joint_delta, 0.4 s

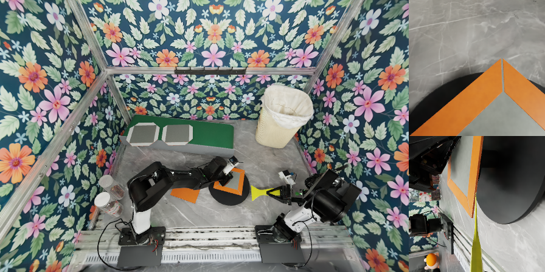R joints -49 90 37 -88 -51 -66, 146 -273 123, 26 88 -40, 1 -41 -91, 7. L joints -57 107 58 13 2 1, 270 -112 89, 41 -69 -60, -86 -51 0, 0. Camera -146 42 898, 64 -2 -77, -2 -100 1

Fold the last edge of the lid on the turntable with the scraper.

R463634632442552467493 L498488505545498493500
